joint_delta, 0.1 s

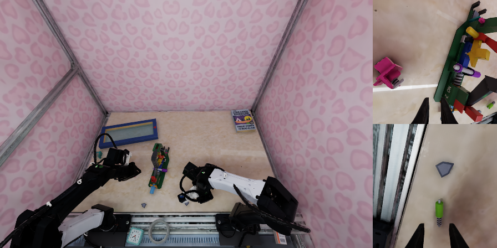R joints 53 76 43 -56 -7 -57, 105 -132 57, -9 9 -99, 93 35 -6, 32. L joints -14 61 33 -35 17 -33, 223 195 83, 33 -39 -86, 16 -87 46, 16. Camera -114 -80 884, 64 1 -77, 0 -100 -2

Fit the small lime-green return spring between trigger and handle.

R514479481519528493501 L500494477554477526499
